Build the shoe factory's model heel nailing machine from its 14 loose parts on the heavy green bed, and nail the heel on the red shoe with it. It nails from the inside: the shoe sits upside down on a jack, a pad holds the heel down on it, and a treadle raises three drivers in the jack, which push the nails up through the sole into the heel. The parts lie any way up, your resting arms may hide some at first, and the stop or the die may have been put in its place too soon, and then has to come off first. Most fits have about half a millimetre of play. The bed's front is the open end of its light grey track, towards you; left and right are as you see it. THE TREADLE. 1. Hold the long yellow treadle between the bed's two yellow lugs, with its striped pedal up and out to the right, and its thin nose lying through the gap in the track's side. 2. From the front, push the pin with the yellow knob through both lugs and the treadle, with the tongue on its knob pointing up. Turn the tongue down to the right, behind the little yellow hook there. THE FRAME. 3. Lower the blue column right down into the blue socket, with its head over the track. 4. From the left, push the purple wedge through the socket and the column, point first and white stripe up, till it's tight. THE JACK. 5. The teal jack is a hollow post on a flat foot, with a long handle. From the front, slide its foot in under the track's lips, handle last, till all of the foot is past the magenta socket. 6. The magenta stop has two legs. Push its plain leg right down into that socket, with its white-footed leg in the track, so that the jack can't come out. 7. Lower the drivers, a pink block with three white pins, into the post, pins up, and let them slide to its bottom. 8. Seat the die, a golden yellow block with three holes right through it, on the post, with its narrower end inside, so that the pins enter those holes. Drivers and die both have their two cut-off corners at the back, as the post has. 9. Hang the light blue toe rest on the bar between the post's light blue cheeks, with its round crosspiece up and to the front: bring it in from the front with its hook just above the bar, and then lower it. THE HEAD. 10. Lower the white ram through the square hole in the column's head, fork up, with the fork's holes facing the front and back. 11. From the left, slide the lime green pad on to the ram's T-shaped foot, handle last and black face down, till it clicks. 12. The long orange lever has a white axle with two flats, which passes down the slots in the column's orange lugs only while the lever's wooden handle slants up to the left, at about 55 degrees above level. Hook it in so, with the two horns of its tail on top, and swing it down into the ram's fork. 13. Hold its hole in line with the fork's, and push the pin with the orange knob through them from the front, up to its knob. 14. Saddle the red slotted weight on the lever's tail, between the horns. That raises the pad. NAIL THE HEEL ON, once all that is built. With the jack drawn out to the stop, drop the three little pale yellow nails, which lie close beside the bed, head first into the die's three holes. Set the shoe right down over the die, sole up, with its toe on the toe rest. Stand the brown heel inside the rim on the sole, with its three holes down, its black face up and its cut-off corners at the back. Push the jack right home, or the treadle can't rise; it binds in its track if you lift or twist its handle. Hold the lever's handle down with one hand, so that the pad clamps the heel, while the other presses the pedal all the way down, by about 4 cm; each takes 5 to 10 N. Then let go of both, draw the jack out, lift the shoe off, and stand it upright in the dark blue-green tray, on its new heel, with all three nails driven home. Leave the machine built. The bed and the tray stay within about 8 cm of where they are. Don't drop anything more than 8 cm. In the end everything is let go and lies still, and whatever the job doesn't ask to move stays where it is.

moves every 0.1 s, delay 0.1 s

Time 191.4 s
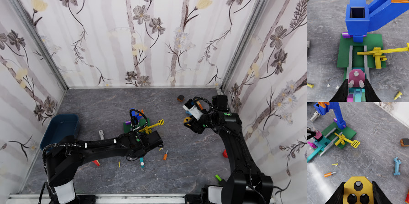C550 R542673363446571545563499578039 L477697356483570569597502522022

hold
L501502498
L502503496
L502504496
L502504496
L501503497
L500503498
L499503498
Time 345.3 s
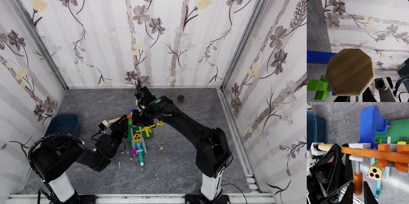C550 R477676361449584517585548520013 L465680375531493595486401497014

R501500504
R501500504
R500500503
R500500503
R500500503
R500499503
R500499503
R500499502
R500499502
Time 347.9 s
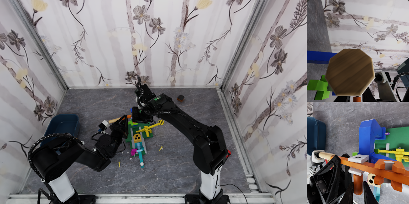C550 R476676366448583519585548520013 L465680375531493595486401497014

R499496508
R500495510
R499495511
R499495510503501502500
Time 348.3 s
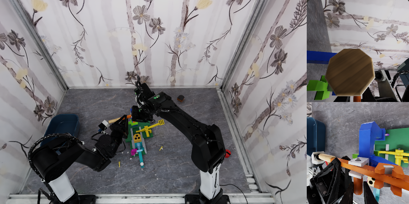C550 R476676367449584518586548520013 L465680375531493595486401497014

R499496510504501502500
R499496510504501502500
R499496510504501502500
R499496510504501502500
R499496510504501502500
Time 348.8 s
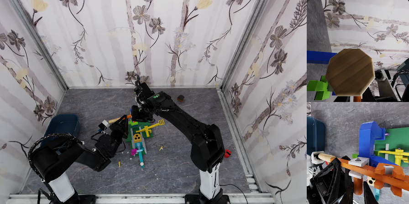C550 R476676367449584517586548520013 L465680375531493595486401497014

R499496509504501502500
R498496509504501502500
R498496509504501502500
R498499502501500501490 L502500500500501500490
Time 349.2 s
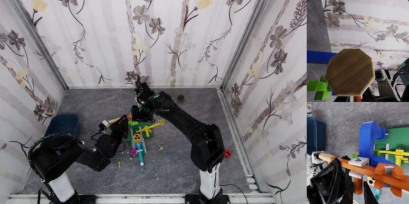C550 R476676367449584517586548520013 L465680375531493595486401497014

R498502495499499500490 L504499500
R498502496499499500516 L504499500500501501515
R498502496499499500516 L504500500500501501516
R498502495498499500512 L504500500500501501513
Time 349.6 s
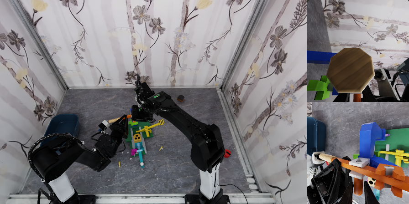C550 R476675369448583520585549521021 L465680375531493595485401497021

R502508485494498497500 L504501501
R502509484494498497500 L504502501
R502509485494498497500 L504503501
R510498487495499497500 L499504489
R518487489495500496500 L494505478498500501500
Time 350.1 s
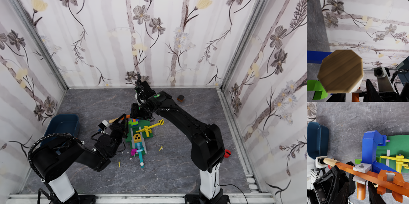C550 R475675370447582521584549521027 L465679375531492595485401496028

R526475488496500496500 L492499466
R532464487498500497500 L494485459501500498500
R531467485498500497500 L495483467501499497500
R538472481498499496500 L501488470496500501500
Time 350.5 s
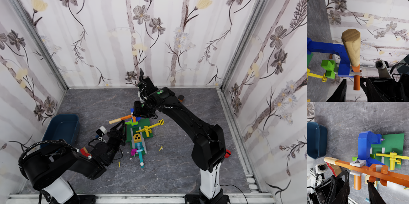C550 R480670370449584521586547520027 L464679364534493594485401498028

R543474479499498495500 L508495471491502505500
R548477480500498493500 L513498467488504507500
R552483480500497492500 L512510470485504511500
R553490479500496490500 L511522475483503516500
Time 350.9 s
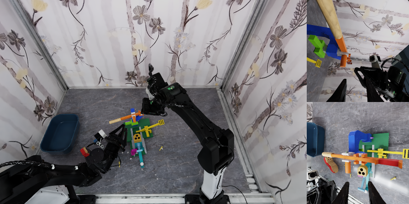C550 R491663369452585523588544521027 L468671353540494592483402501028

R554496480499496488500 L511525478483503518500
R554503479499496486507 L508522478485502518507
R554506479498496486507 L504520478486502518507
R553508478498496485500 L501519479487502519500
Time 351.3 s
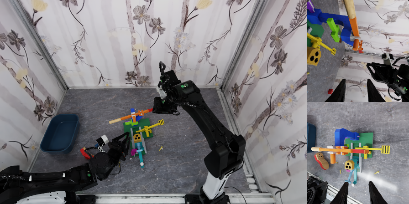C550 R506661368459588525590535524032 L472675344546512588497401515033

R554507479498495485506 L497518479489501519500
R553508478498494485506 L494517479490501520500
R552509477497494485500 L492517479491501520500
R552511476496494485505 L488515481492500520505
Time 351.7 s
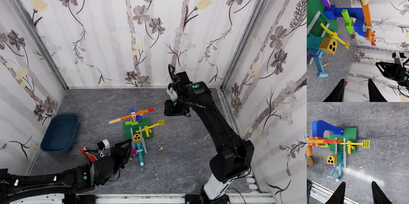C550 R521663367469592526593524527039 L474679336549528583513404524034

R551512475495493485505 L486513481493500520505
R550513474494493485500 L483512482494500521500
R549513473493492485505 L481510483496500521500
R548513472493492485505 L478509485497499521500
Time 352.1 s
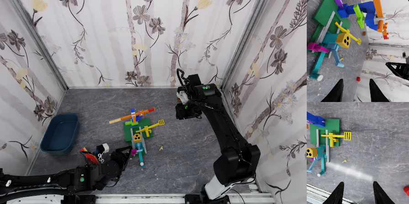C550 R536667365480595524594512531045 L473683329547542578531410530039

R547514471492492486500 L477509486498499521500
R547514470491491486506 L476507487499499522505
R546515469490491486506 L475505489499499522505
R545515469489490487500 L474504490500499522500
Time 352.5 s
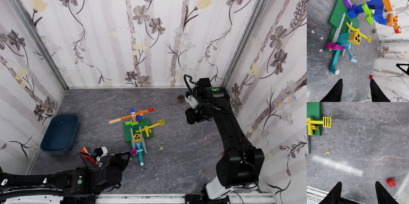C550 R551671362491597520593501536052 L470686323542553574547418532042

R544516467487490487500 L473505491501499523500
R543515467486490488500 L472506492502499524500
R542516465486489488500 L472505493503499524500
R541517464484489490500 L472503495504500523500
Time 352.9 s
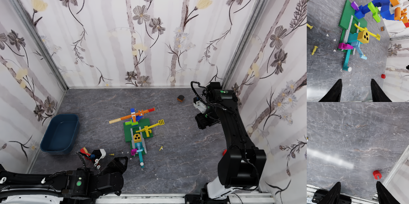C550 R565676358501599514590493543054 L466688319535561571562428532043

R540519464484489490500 L472501497505500523500
R539518466484489491500 L472500498506500523500
R537521467483488492500 L474499499506500524500
R536522470482488494500 L476498499507501524500
